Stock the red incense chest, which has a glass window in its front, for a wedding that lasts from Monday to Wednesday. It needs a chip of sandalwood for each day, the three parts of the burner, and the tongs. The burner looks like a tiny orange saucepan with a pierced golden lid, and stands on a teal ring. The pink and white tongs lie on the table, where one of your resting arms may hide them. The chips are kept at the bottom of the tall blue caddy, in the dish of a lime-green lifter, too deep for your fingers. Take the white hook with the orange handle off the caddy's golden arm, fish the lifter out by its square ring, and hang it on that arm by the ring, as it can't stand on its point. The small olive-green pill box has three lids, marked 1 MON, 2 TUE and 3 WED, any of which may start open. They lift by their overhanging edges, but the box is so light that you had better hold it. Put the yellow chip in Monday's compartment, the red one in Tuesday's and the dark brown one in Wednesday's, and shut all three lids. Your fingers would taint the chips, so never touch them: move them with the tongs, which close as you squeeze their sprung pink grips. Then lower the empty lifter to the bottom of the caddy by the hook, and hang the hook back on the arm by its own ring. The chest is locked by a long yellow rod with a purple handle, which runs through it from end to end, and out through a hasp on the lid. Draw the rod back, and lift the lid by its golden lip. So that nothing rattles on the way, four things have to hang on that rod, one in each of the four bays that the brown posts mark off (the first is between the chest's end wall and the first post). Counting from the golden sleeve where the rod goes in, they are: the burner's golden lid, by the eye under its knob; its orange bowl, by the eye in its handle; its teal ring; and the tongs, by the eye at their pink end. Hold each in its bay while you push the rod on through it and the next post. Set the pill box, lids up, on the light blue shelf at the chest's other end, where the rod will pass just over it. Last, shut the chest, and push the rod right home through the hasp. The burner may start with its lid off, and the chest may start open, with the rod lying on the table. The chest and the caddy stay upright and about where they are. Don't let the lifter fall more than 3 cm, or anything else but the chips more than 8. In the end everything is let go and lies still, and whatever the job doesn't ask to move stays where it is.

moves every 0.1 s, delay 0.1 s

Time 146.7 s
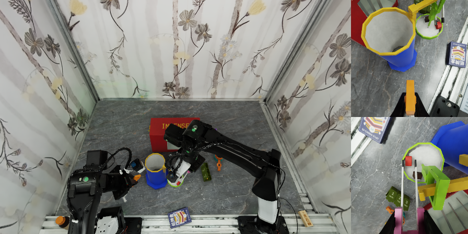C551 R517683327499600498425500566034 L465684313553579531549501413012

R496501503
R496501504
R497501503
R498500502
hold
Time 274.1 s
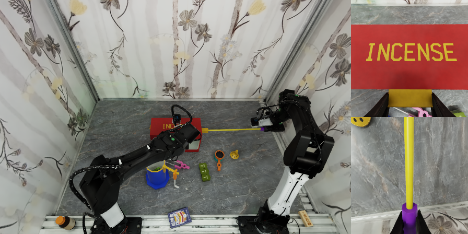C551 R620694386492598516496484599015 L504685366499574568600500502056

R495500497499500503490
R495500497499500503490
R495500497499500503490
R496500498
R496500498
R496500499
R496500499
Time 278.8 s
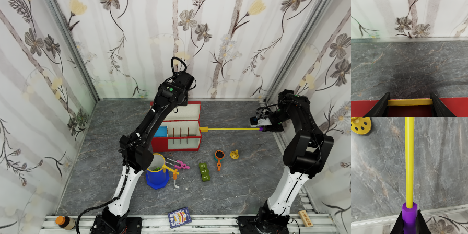C551 R618694386488598516497484599015 L503663409497574567600503501056

R501500498 L501510519
R501500498 L501508516
R501500498 L501507513
L502506512
L501506512
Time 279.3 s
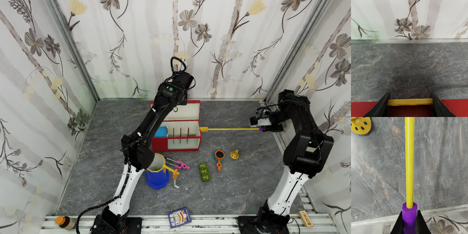C551 R618694386488598516497484599015 L503664412497574568600502502056

L501506512
L501505510
L502504507
L502502505
L502501503
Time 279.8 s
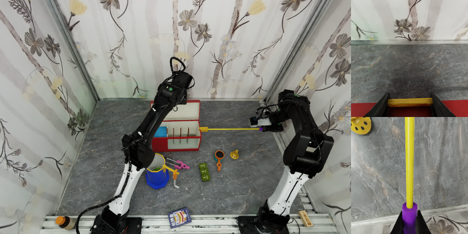C551 R618694386488598516497484599015 L502666414498573568600501502056

L502500501
L502499499
L502498498
L502498498
L501498498
L501498498
L501498498
L501498498
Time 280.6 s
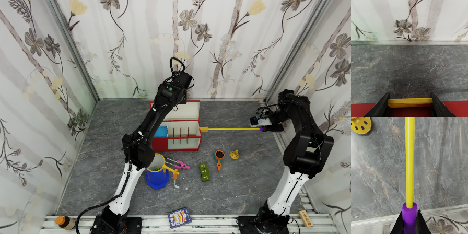C551 R618694386488598516497484599015 L502667415498573568600500502056

L501498498
L501498497
L501498497
L501498497
L501497496
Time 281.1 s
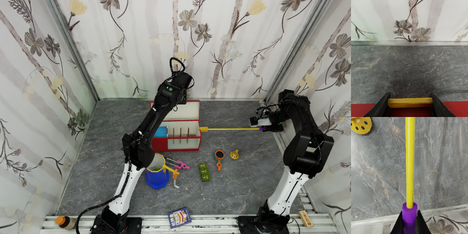C551 R618694386488598516497484599015 L502667416498573569600500502056

L501497496
L501497496499500501524
L501497496499500501524
L502497497500501500515
L504507498
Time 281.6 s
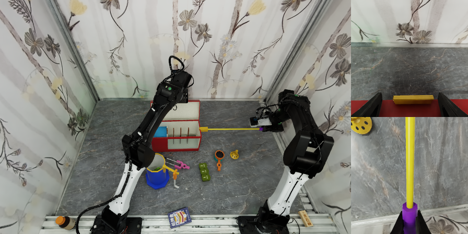C551 R618694386488598516497484599015 L501664415497571570600501504079

L505512499497502500500
L505497500
L504493499501502498500
L504493499501502498500
L504493499
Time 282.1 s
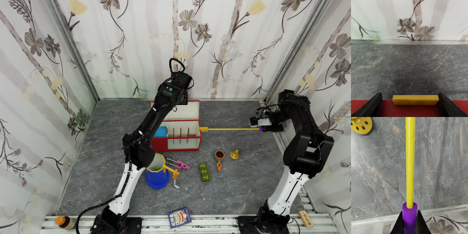C551 R618694386488598516497484599015 L501668415495573568600502504079

L503494499
L501496499
L501498499
hold
hold
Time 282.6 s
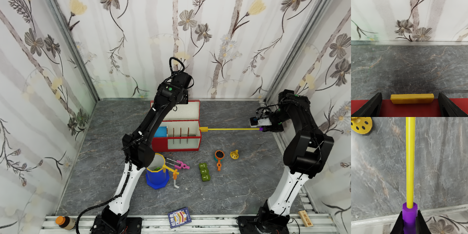C551 R618694386488598516497484599015 L502667415497573568600501503079

L502490492
L503482484500498500500
L507483474
L510494468498497500500
L511512462495497501500
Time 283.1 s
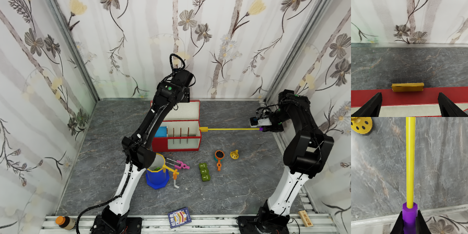C551 R618694386488598516497484599015 L504660410500572569600499501079

L512513462497496500500
L513504474503495497500
L515502477505495496500
L515508475504494497500
L515512471502494498500
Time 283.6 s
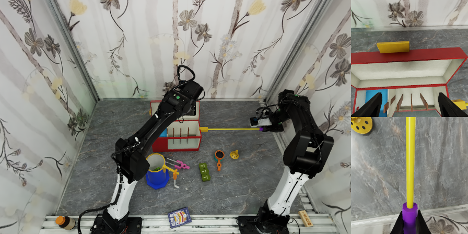C551 R618694386488598515497484599015 L510665394499577564600501500079

L511508480502494498500
L510509480502494498490
L510512477502494498490
L511516470501494499494
L510512477502495499500
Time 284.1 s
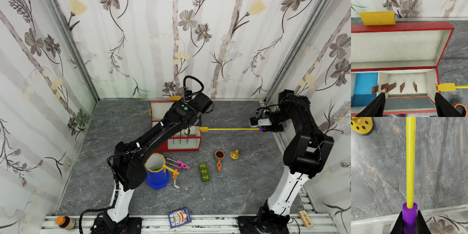C551 R618694386488598515497484599015 L517669382500578563600500501070

L512512478502494499500
L511515479502493499500
L512519473501493500500
L509517478501494500500
L509519479500494500500
